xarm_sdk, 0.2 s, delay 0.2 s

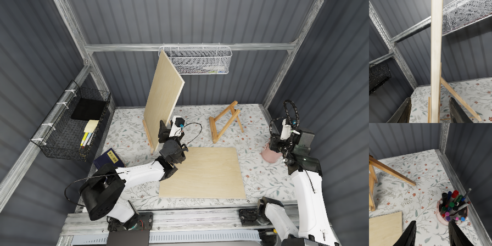R 276 -385 254, 79 -23 -58, -28 -96 0, 41. L 348 127 301, 95 29 10, 31 -86 -40, 45. Camera -130 55 876, 64 -1 -77, -3 -100 -1
right.set_servo_cartesian([275.6, -384.5, 254.1, -179.7, -54.9, -16.3])
right.set_gripper_position(380)
left.set_servo_cartesian([348.1, 127.0, 301.4, -76.2, -65.4, -85.6])
left.set_gripper_position(419)

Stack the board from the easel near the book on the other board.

right.set_gripper_position(375)
left.set_servo_cartesian([378.9, 132.4, 294.3, -76.9, -65.4, -85.4])
left.set_gripper_position(425)
